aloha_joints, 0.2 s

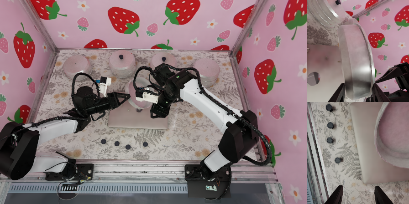R joints 39 90 81 -69 -19 -35, 221 -65 176, -4 39 -92, 96 -24 -14, 47. L joints -25 77 28 34 36 -54, 292 64 173, 46 -86 -21, -31 -37 88, 42. Camera -144 -49 891, 50 -1 -87, 0 -100 2
[-0.433, 1.348, 0.481, 0.593, 0.633, -0.936, 0.45, 0.676, 1.565, 1.409, -1.196, -0.327, -0.604, 0.51]

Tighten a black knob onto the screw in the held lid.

[-0.428, 1.353, 0.482, 0.557, 0.636, -0.932, 0.33, 0.876, 1.477, 1.245, -1.134, -0.111, -0.926, 0.52]
